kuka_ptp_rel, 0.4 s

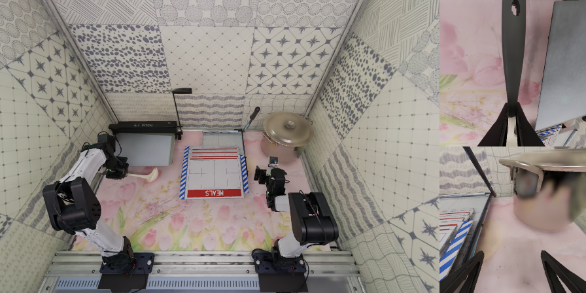R joints 1 90 24 44 3 3, 397 -303 85, 92 -3 -39, -4 -100 -2, 92. L joints 14 99 79 -58 0 -72, 348 392 108, 19 2 -98, 98 -6 19, 13. Camera -121 -52 888, 64 -1 -77, 0 -100 1

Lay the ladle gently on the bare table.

L: PTP_REL {A1 4.59, A2 -6.80, A3 -11.00, A4 2.23, A5 4.37, A6 11.24}
L: GRIP(0.0)
